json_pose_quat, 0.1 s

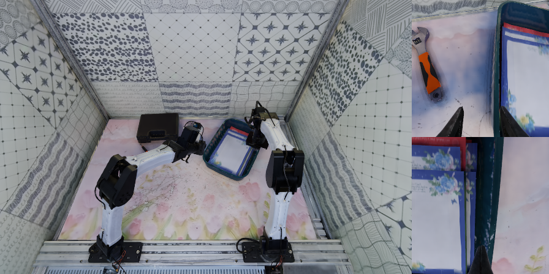R 439 -311 103, 10 -8 -99, -45 -89 3, 0. L 460 -30 106, 62 -38 -68, -37 -91 16, 41. Camera -110 -59 890, 62 0 -78, 0 -100 0
{"right": {"position": [0.439, -0.311, 0.103], "rotation": [0.028, 0.972, -0.228, 0.057], "gripper": 0.000}, "left": {"position": [0.460, -0.030, 0.106], "rotation": [0.149, 0.906, -0.146, 0.368], "gripper": 0.041}}

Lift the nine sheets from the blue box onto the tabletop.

{"right": {"position": [0.428, -0.311, 0.098], "rotation": [0.033, 0.970, -0.242, 0.003]}, "left": {"position": [0.461, -0.049, 0.100], "rotation": [0.162, 0.910, -0.154, 0.350], "gripper": 0.040}}
